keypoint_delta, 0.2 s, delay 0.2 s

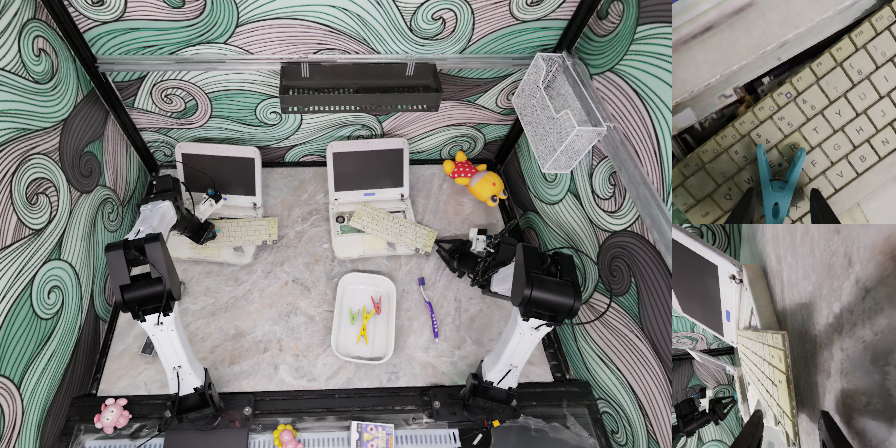R 310 956 529, -62 40 67, 33 91 -24, 34. L -352 943 563, 21 93 30, 83 -1 -55, 33. Camera 987, 1 84 53, 100 -1 0

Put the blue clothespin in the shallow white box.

R500500500498495501501504499 L498509498471503515526502479
